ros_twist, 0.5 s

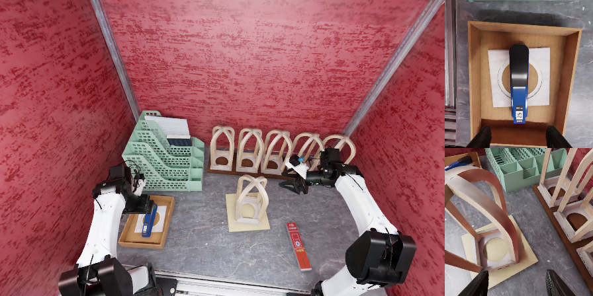R 377 -180 242, 25 80 -55, 95 -30 -1, 50. L 236 389 155, 25 2 -97, 9 -100 0, 48. Camera -78 53 872, 69 4 -72, 9 -100 3

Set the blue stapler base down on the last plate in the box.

finished: true
